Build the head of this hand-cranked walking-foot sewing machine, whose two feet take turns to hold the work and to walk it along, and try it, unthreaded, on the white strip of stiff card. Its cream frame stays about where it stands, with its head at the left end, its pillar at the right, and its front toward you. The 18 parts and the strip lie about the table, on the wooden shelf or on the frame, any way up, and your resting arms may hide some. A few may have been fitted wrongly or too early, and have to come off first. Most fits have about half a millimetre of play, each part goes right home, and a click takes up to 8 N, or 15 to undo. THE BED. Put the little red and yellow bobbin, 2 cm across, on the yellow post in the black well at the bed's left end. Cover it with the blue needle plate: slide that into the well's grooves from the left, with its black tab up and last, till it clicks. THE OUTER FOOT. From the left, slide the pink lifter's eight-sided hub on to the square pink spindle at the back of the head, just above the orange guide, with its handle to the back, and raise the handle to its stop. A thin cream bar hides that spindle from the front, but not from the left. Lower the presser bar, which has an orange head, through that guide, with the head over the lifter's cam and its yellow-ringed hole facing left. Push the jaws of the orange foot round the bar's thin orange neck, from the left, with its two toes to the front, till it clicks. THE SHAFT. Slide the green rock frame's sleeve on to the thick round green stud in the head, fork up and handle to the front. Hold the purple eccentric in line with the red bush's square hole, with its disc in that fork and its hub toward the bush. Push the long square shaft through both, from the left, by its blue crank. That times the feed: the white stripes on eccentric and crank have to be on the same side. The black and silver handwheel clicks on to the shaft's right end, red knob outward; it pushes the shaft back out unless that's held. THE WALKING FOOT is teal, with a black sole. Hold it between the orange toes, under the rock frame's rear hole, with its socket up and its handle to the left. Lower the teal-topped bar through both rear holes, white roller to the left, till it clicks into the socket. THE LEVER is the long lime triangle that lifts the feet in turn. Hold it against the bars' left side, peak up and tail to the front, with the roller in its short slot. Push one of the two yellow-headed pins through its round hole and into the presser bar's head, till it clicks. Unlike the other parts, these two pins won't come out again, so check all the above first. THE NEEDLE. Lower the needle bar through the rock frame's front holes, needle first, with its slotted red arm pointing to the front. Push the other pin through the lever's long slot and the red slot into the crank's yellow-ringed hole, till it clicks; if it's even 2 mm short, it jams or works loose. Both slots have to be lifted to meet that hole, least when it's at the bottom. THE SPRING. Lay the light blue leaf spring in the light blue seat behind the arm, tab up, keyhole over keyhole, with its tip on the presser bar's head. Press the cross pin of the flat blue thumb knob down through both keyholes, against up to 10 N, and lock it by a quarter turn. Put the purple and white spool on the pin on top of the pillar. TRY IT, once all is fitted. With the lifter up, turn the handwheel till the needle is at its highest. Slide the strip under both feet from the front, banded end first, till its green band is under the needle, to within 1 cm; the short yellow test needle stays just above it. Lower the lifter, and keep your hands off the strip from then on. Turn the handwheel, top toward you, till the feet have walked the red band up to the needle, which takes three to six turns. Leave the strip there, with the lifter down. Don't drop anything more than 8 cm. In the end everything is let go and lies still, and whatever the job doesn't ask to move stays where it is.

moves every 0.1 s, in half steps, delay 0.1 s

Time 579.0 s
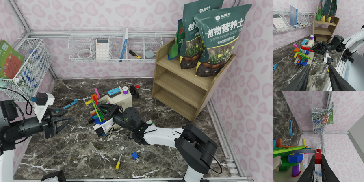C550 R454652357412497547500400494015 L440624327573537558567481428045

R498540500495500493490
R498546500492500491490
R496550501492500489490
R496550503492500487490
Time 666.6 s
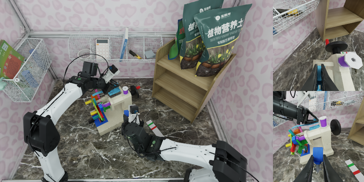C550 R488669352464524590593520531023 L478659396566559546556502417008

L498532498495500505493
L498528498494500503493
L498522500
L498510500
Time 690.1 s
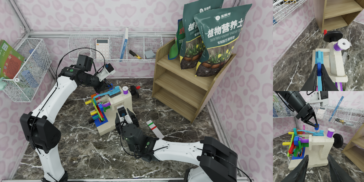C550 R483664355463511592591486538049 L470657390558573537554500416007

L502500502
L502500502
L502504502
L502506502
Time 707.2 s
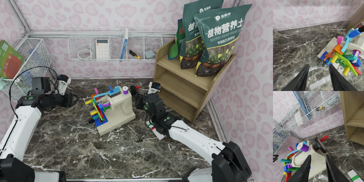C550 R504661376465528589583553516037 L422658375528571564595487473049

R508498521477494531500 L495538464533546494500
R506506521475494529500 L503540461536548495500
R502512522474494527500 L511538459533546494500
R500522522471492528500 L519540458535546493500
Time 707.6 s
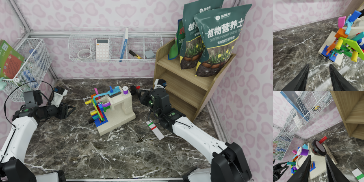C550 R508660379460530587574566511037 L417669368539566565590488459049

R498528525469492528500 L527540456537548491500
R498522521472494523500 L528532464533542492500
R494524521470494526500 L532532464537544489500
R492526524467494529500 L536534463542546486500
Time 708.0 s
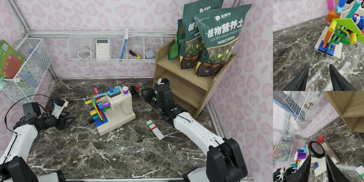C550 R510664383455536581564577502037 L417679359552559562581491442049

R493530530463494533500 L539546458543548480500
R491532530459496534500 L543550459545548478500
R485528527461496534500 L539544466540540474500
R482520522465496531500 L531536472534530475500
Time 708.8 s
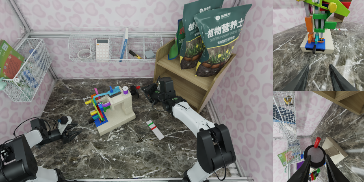C550 R508670390443544569542588478037 L423696349574540555561497421049

R488514525473500521500 L513486492512506486500
R490514524477502518500 L513488492507504484500
R491512520480502514500 L513490492505504485500
R491508520484502513500 L511492492503502485500
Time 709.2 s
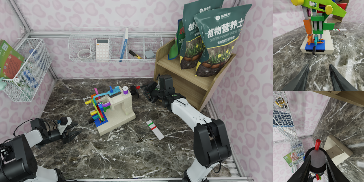C550 R506671393440545566533589469037 L423695349575537555559500419049

R492506522486502511500 L507494493502502489500
R494510523486502511500 L506494497503500493500
R495510519487500508500 L502496500
R498510513491500506500
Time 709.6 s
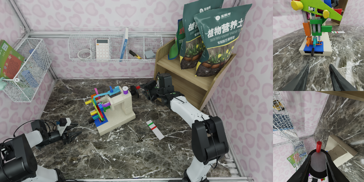C550 R505671395438545564528589464037 L424694348577532555558498419049

R499508508492500503500
R497506507494500501500
R497506507
R498506509
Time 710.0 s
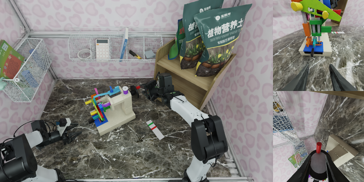C550 R505671395438546564526589462037 L424694348577531555558498419049

R499506506
R500508502
R500506500
hold
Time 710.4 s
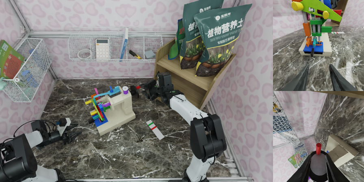C550 R505671396438547563526588461037 L424694348577531555558498419049

hold
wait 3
R490504512
R482510522502502500500
R482512522
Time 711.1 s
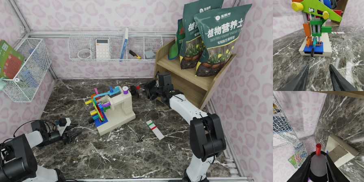C550 R504672397438547563526588460037 L424694348577531555558498419049

R481512520
R479504516
R477498518508502501500
R479498516508502501500
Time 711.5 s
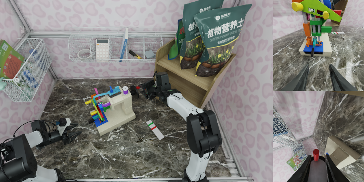C550 R503675399438548562526587458037 L424694348577531555558498419049

R483498515506502501500
R481498516506502499500
R481498516506500499500
R484498513506500499500
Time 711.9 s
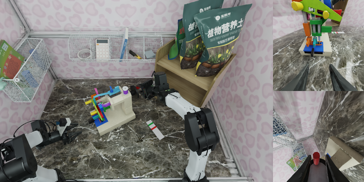C550 R501677401437548561526587458037 L424694348577532555559498419049

R489498508
R491498504506502499500
R492494503506502499500
R492494503506502499500
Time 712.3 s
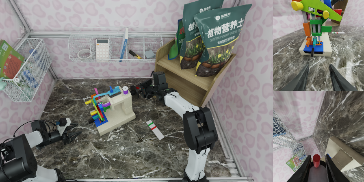C550 R500677402437548561526587458037 L424694348577532555559498419049

R492496503506502499473
R494496503506502499473
R496498503504500499487
R498500500502500500494
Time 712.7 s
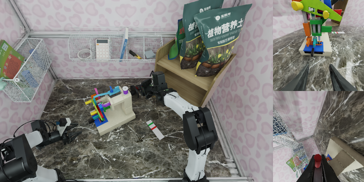C550 R499676402437547562526588460016 L424694348577532555559498419049

R498500500502500500494
R498502500502500500494
R500502500502500500504
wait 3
R496486509506500501500
R491472516511500504500
R487448519515498505500
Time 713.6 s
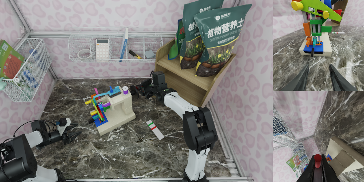C550 R499676402437547562526588460016 L424694348577532555559498419049

R484426521520498509500
R487430517518498507500
R490438512511500506500
R493438507509500504500
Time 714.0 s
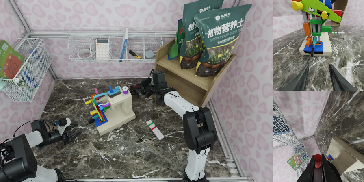C550 R498674403437546562526589462016 L424694348577532555559498419049

R494438503509500504500
R498442498507500505500
R501444492507500503500
R504444487505500503500
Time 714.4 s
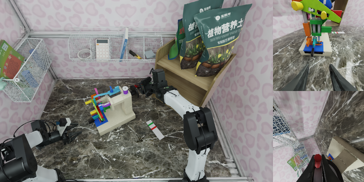C550 R498673403437547562527588460016 L424694348577532555559498419049

R509446480503500504500
R512446475501498504500
R515452471498498502500
R518464466494498501500
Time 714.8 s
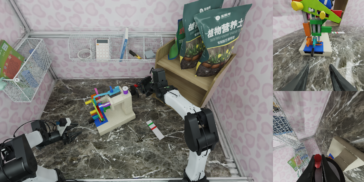C550 R499670402438547563527588461016 L424694348577532555559498419049

R519474462492498499500
R521484458490498500500
R524494455488498500500
R525504451487496498500
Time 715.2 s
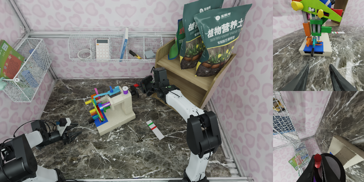C550 R500667400439547564527588461016 L424694348577532555559498419049

R525514449486496499500
R523524447483496497500
R523532447481496497500
R523542449479496498500
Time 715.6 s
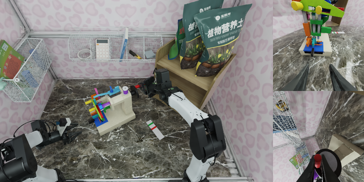C550 R502666396440547565526588461016 L424694348577532555559498419049

R523550449479496496500
R522558451477494496500
R520562454477494496500
R517560458477494496500
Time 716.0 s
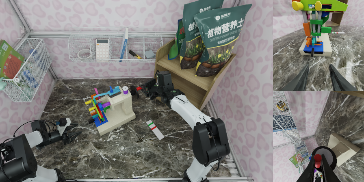C550 R504666393439546565526588461016 L424694348577532555559498419049

R517564460477496494500
R516566465479498494500
R516566465479498494500
R517568468480498493500
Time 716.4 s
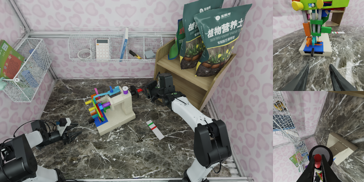C550 R505668391439546564525588461016 L424694348577532555559498419049

R515568471480498493500
R510560476485496495500
R507546482491496498500
R502530491496496499500
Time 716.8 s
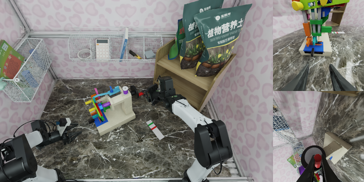C550 R507673389439549562526586457016 L424694348577532555559498419049

R501522494
R501518494496496499500
R503518493495496497500
R502516491496496499500
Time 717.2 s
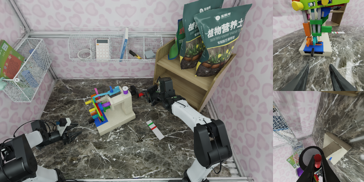C550 R507675389439549563526587458016 L424694348577532555559498419049

R502516491496496499500
R502516491494498499500
R502516491494498499500
R502514491494498499500
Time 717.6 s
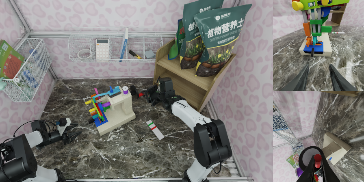C550 R507675389439549563526587458016 L424694348577532555559498419049

R503514493494498499500
R503512493
R501512492
R498510490
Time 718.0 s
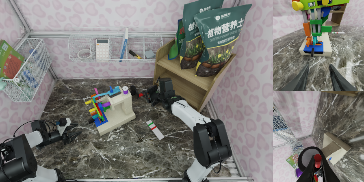C550 R507675389439549562526587458016 L424694348577532555559498419049

R499508492
R501508492
R499504496498498500500
R500500502500500500500
R500500502500500500517
R500500502500500500517
R501496504502502502511
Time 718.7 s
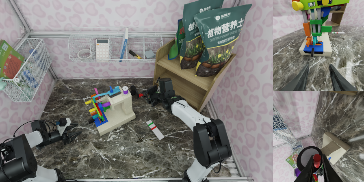C550 R506677388439550561527586456027 L424694348577532555559498419049

R502486512506504501500
R503484514508504501500
R503484514509504502500
R502484512508504501500
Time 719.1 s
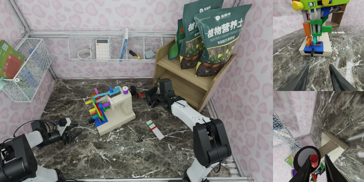C550 R506678388438551560528585455032 L424694348577532555559498419049

R502484512506504501500
R502488510504504501500
R501490508
R501490506
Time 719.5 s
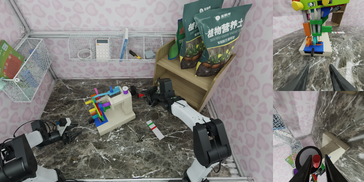C550 R506677389438550561527586457032 L424694348577532555559498419049

R501492504
R500494502
R500494500
R514488485500498500500
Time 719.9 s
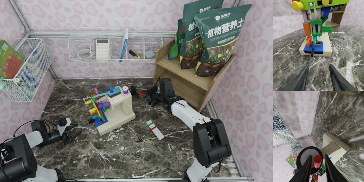C550 R506676389439549562527586457032 L424694348577532555559498419049

R525480471500496498500
R541480456506492489500
R546484439515488481500
R539506434519482472500
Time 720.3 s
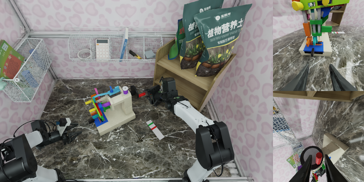C550 R511673388441549564528587460032 L424694348577532555559498419049

R531530437522478465500
R526546442521476460500
R526552444523476457500
R527546448527476456528
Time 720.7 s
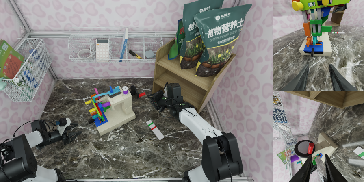C550 R516677379442550564543586472032 L424694348577532555559498419049

R527544448527474456528
R527542450529474456514
R528540452529474456500
R528540452529474456500
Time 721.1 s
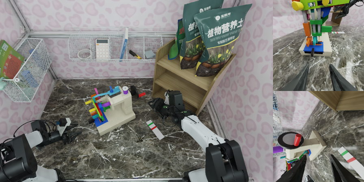C550 R520684372445554563560579484060 L424694348577532555559498419049

R526538455529472456500
R526540455527472456500
R526540455527470456500
R526542453525470457500
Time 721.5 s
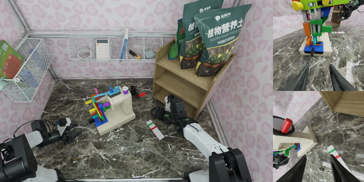C550 R525691364449558563577564503060 L424694348577532555559498419049

R528542452525470457500
R528542452525470457500
R528542452523470457500
R526542453523470457500
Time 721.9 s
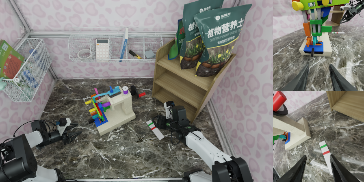C550 R529698357452561562586547521060 L424694348577532555559498419049

R525544451521468458500
R525546449519468458500
R525546449519468458500
R519536462513476469500
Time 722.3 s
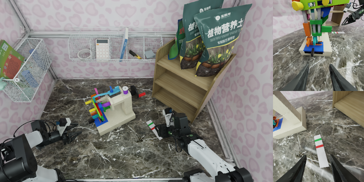C550 R534704351455564562589527537060 L424694348577532555559498419049

R518534464509478472500
R516532467507480474500
R515536463505480475500
R514532465502484479500
